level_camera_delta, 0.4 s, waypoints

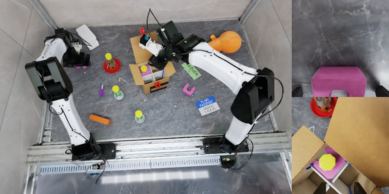R 20 637 405, -49 82 28, 51 1 86, 38. L -381 790 477, 1 99 12, 100 -1 3, 90. Camera 804, -1 94 34, 100 2 0

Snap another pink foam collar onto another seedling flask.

R500500500500500500498 L501501504501500500499
